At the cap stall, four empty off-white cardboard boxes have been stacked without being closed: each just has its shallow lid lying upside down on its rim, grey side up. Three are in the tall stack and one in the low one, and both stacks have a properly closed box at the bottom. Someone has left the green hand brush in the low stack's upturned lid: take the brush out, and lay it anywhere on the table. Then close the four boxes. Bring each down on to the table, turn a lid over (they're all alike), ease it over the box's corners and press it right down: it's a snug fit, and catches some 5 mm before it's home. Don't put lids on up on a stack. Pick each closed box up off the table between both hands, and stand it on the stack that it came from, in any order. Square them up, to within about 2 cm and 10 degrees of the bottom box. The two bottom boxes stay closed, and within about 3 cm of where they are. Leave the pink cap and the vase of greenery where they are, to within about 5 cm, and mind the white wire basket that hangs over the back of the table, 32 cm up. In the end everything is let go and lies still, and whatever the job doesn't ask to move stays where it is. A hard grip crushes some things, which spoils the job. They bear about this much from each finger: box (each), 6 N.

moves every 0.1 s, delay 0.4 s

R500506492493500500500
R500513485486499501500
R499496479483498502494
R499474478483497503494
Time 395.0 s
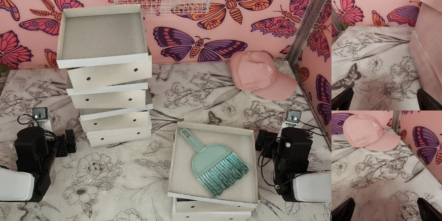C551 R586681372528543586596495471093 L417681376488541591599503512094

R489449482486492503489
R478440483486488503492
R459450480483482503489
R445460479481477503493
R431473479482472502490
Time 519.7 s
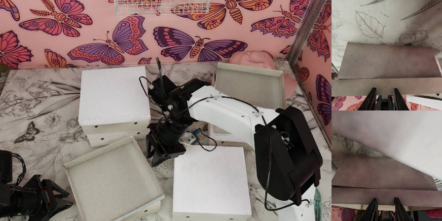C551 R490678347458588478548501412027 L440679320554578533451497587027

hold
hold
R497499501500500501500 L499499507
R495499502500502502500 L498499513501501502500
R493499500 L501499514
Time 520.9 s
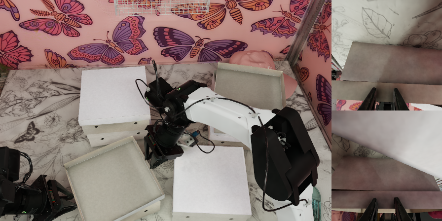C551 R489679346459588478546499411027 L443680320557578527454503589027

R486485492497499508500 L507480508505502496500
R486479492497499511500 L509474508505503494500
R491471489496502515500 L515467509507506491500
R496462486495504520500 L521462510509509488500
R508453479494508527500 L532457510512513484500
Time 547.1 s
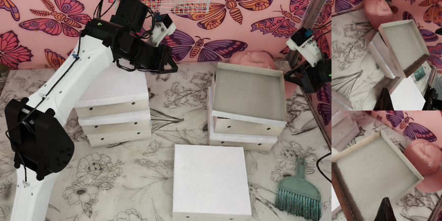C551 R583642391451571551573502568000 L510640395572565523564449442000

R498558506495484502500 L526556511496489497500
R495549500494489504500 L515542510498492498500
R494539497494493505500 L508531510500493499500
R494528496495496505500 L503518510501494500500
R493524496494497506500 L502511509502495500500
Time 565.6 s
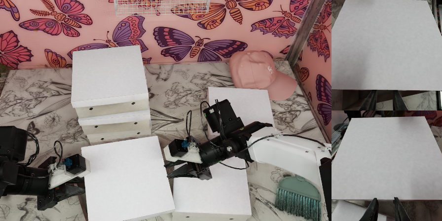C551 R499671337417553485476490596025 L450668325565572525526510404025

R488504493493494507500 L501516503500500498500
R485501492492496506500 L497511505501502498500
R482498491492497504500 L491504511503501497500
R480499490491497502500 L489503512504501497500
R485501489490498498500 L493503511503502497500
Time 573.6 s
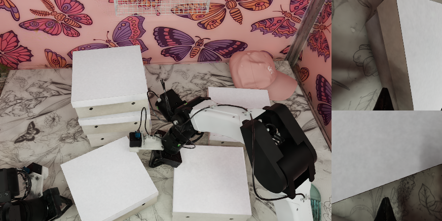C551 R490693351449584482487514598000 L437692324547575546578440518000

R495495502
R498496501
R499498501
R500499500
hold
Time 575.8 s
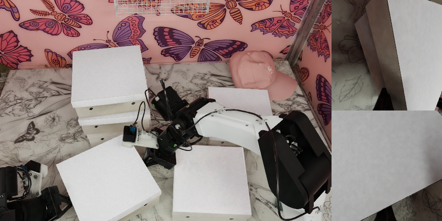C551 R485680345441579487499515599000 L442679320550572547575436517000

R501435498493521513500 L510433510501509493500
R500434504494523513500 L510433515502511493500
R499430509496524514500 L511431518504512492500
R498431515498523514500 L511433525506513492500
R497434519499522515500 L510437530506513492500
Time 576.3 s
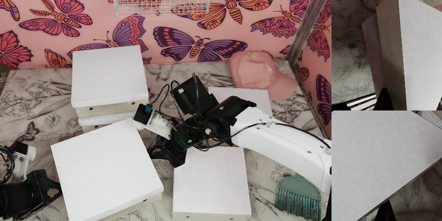C551 R489655339428570499522523595000 L443655320552571546575435516000

R495446527499518514500 L510447540506512493500
R494456533500514514500 L511455548506511492500
R492467544501511512500 L512467552506510493500
R489478553502508511500 L512475555505509494500
R489487559502505509500 L512479556506508494500
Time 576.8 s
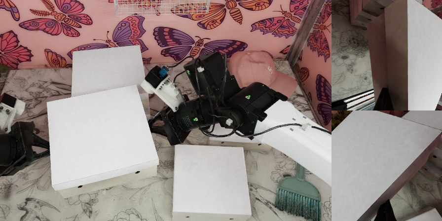C551 R489632344422560518545533583000 L441632333557570544574433510000

R489491559503503509500 L512483558506507494500
R488492558503501508500 L512488558506506495500
R488492557504500508500 L513491558506506495500
R488493556504499508500 L513493557505505495500
R488497553504498507500 L514496555505505495500
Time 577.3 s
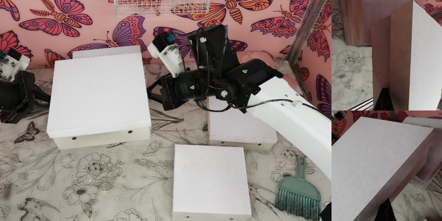C551 R488626364421554529555540573000 L439626357560569541572431508000

R488500546504497507500 L515498548504504495500
R488503540503497506500 L515500542504504495500
R488504531503497505500 L516499535504504495500
R488502528504496505500 L516499532504505495500
R489503519504496504500 L516500524504505495500
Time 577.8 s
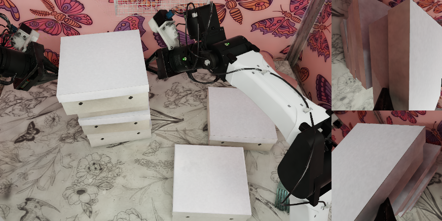C551 R485628389420550533557544570000 L437629381561567541572431506000

R489505513504496503500 L517500517504505495500
R490507505503496502500 L517501508503505496500
R491504502504497502500 L516501504503505496500
R496503503504498502500 L513506501501504497500
R500506504503500501500 L509509498499503498500
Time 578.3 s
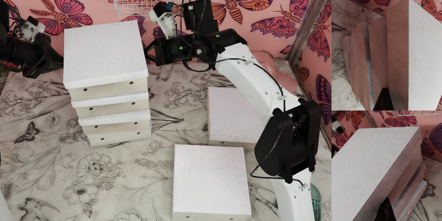C551 R484633403419547535556545570000 L435634395561567542572431506000

R507504506503501500500 L504504496499502499500
R513501508502502499500 L498500495498501500500
R515494508503502499500 L495494496
R514489507503502499500 L495490497500501500500
R513489508504502499500 L496490499
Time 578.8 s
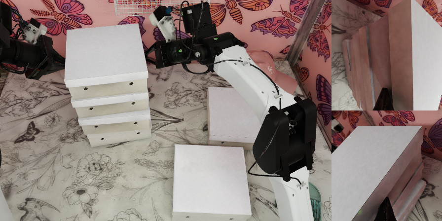C551 R484636405419547535556545569000 L435637397562566543571430505000

R510490507505502499500 L498495500
R508497506504501499500
R507499505503501499500
R507499505503501499500 L500498500
R507499506503502498500 L500498501
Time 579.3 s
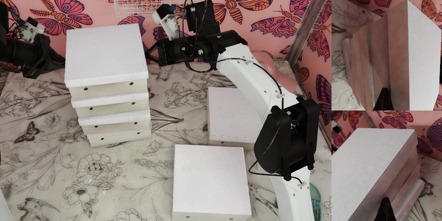C551 R486635405419547535556546569000 L434635396562566543571430506000

R506499506503502498500
R505499504503502499500
R503499503
R502499503
R501496502
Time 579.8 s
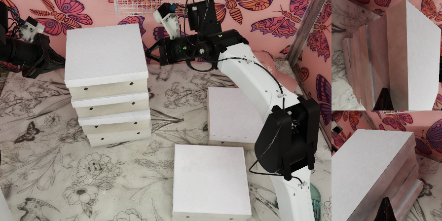C551 R487634406419547535556545569000 L434634396562566542571430505000

R501495501
R501495500
R500496499
R500494499
R500494499
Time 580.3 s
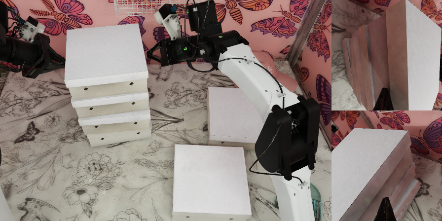C551 R487636407420547537558544569000 L434635396562566542571430504000

R500494498
R500494498
R500496499
hold
hold
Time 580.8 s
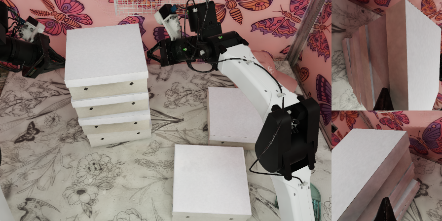C551 R487636407420547537558543569000 L434634396562566542571430504000

R500502500
R500502500
R499500500500499500500 L497499497500500501500
R499498501501499500500 L494498495499500501500
R512501497502500500500 L488484490502498505500
R526504493503501500500 L484472486506496509500
R548511487503503499500 L491462479511495513500
R561510485504504499500 L499454471515495516500
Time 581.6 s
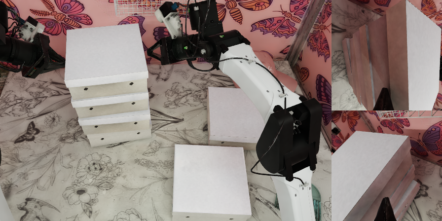C551 R488634407420546538558543570000 L434634396562566542571430505000

R567510484505505500500 L513451464518498516500
R566512484505505500500 L524458464519500514500
R564517484504505499500 L536473467517503512500
R563519484503505499500 L540483471516505510500
R564521485502506499500 L547490474516507508500
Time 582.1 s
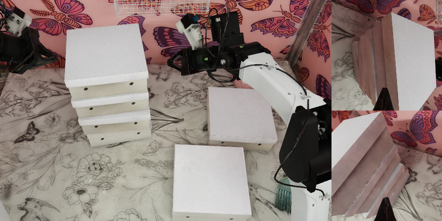C551 R505641403424550542564543564000 L431624390553568550578438502000

R564522485502506499500 L552492475518509506500
R563523486502506499500 L559497477519510504500
R561525486502505500500 L562498480520511502500
R556525487502505500500 L565504486519511499500
R553526488502504500500 L565508491519511497500
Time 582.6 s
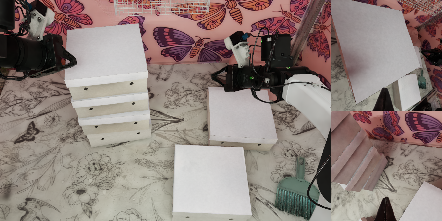C551 R536649397432551553573541554000 L450616376552565556584450480000

R546525490502502500500 L564514497518509496500
R542524491502501501500 L564516501518508494500
R536527493502500501500 L563519509517506493500
R532534493500499502500 L563527515515504493500
R526540494498497503500 L559535521513502493500
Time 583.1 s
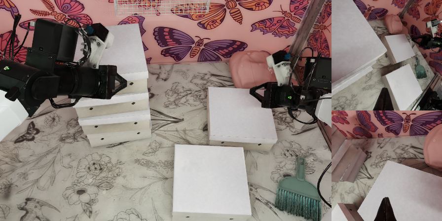C551 R564659393442552563581540542000 L479624365563559551577458453000

R522541495498496504500 L555537523512500493500
R516539496499495504500 L550538528511498492500
R511536496499494504500 L547538531511497492500
R506535497500493504500 L542541535510496492500
R502534498500492504500 L538544537509495493500
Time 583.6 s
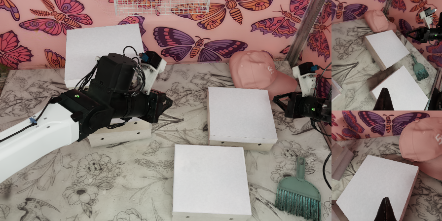C551 R583668392447551568584538538000 L507644367572552546568463437000

R499532499500492505500 L534543541508494493500
R497530501500492505500 L533537544508494493500
R496525502501492505500 L529527544509494493500
R495521504501492504500 L525523541508494493500
R494520504501493504500 L519520535507494494500
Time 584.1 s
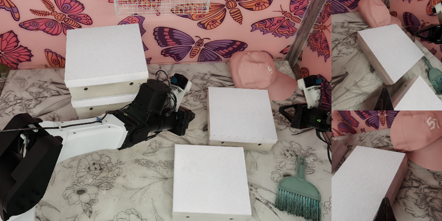C551 R589678392444550566583539540000 L521668378572551548568464436000

R494522503501493504500 L514520531506494495500
R493524501500495504500 L507515523505495496500
R493524499499496505500 L502511517504495497500
R493518499499496505500 L500501511503495497500
R492514498498496505500 L501494509504496496500
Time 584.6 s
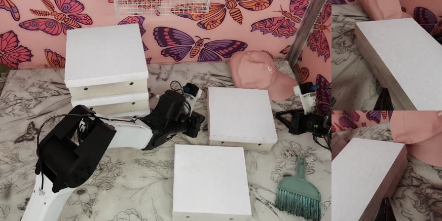C551 R589686393440549563580539546000 L531690392571548551569465436000

R492512497498497505500 L501490508504496496500
R493511497498497505500 L501491508504496497500
R493511497498497505500 L500493507503496497500
R492511496497497505500 L500493507503496498500
R494510496497498504500 L500495505502497498500
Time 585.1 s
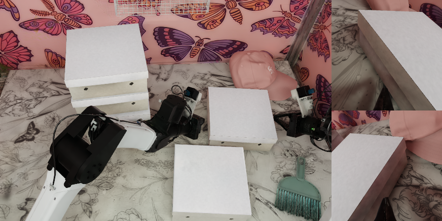C551 R589690393439549563579539547000 L532694394571547552570465437000

R496505497498498503500 L500497503
R498501499
hold
hold
L500502499
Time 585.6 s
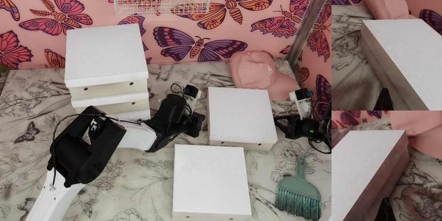C551 R588692393437548561577542548000 L532692396570544556570466438000

hold
hold
hold
hold
R499500501 L502501499
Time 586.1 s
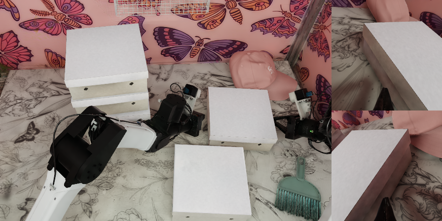C551 R587692392435547560576543548000 L532692396570544557571466439000

R497500502 L504502498499499501500
R492499502 L511501496499501500500
R487499502500499501500 L515499494499502499500
R481499499499498503500 L518497490499504499500
R478499495498497505500 L520495485499506499500
R481494493497497505500 L515492486499505499500
R481489491496497506500 L515487485498506499500
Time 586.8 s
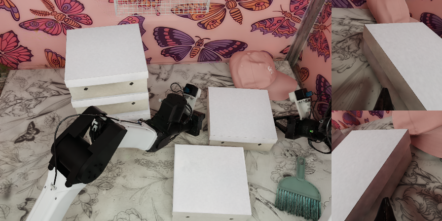C551 R587692393435547560576543549000 L532692397570543557571465439000

R480478490496497506500 L514477485498506500500
R480466489495497506500 L513466484498506500500
R481449489497496505500 L511448482499506498500
R481437490499496504500 L511428481501507496500
R478431485501496503500 L507412475503507493500
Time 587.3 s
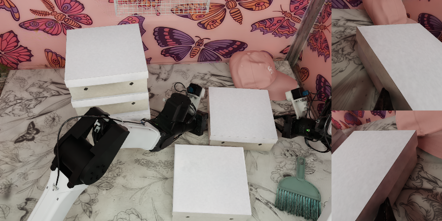C551 R584692393434547559575545549000 L535691397570543556571465438000

R475433477501496503500 L503407469504507492500
R468444464500496503500 L495418457504507491500
R463456455500496504500 L488435446503507492500
R458473446498496504500 L482460438501507495500
R457483442498496504500 L480471437502506495500
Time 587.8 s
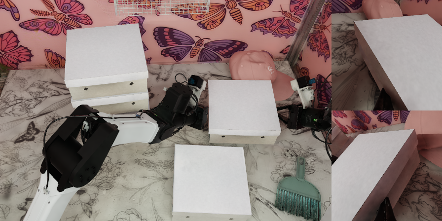C551 R583676390433547558574546549000 L534679395569546555571465439000

R457492441498496504500 L479477438502505494500
R457496440498497504500 L478477439503505493500
R458501440497497504500 L478477440504504492500
R459503440497498504500 L478479441504504492500
R461506443498498504500 L480481442504504492500
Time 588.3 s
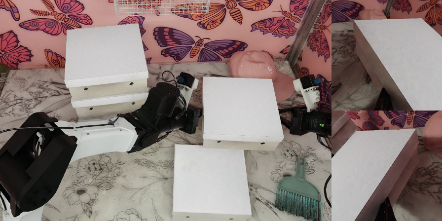C551 R574662373433547558574544551000 L525664377572544554569464438000

R463509444498498503500 L481483443504504491500
R468513453499498502500 L485487449504504491500
R472516460499498502500 L489490455505505491500
R478520471499498503500 L496494467504505491500
R483522478499498503500 L501497474504506491500
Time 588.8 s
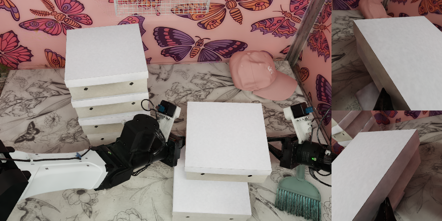C551 R561662350432546557573544552000 L512666355572544554569463438000

R488520487499498502500 L506495482504506491500
R491517492 L508494486504506492500
R494514495 L508496490503505494500
R495514495499499501500 L506499491502504495500
R497512494499499500500 L501502491501504498500
